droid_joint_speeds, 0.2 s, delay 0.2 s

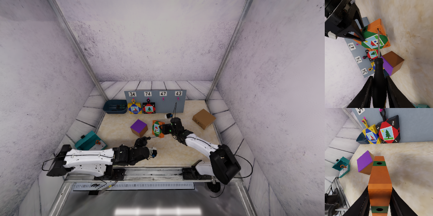R joints 33 74 38 3 -15 28, 297 -62 166, 56 65 -51, 42 -76 -50, 30. L joints -81 67 45 -34 -53 54, 177 60 196, 85 -22 -49, -40 34 -85, 25. Camera -142 -67 893, 66 0 -75, 0 -100 0

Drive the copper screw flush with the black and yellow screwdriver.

[0.00, 0.00, 0.00, 0.00, 0.00, 0.00, 1.00, -0.05, -0.11, 0.08, -0.33, -0.01, -0.19, 1.00]
